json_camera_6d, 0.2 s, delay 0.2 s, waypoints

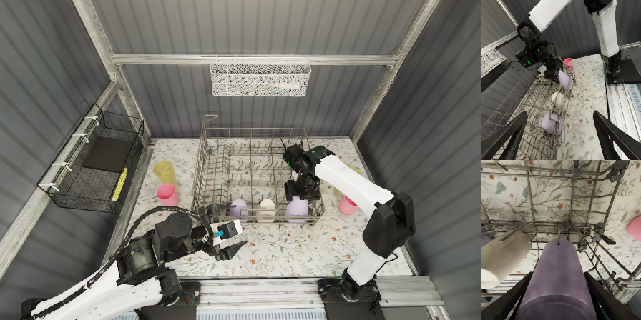R 220 150 817, 3 64 77, 100 -3 0, 70. L -10 178 593, 84 -15 51, 30 93 -22, 94. Camera 884, 0 -63 -77
{"right": {"position": [0.220, 0.150, 0.817], "rotation": [-0.024, -0.768, 0.640, 0.999, -0.034, -0.004], "gripper": 0.070}, "left": {"position": [-0.010, 0.178, 0.593], "rotation": [0.444, -0.343, -0.828, 0.298, 0.928, -0.224], "gripper": 0.094}}

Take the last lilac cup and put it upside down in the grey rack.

{"right": {"position": [0.217, 0.164, 0.841], "rotation": [-0.013, -0.776, 0.630, 1.000, -0.021, -0.006], "gripper": 0.029}, "left": {"position": [-0.010, 0.178, 0.594], "rotation": [0.442, -0.344, -0.828, 0.301, 0.927, -0.224], "gripper": 0.094}}
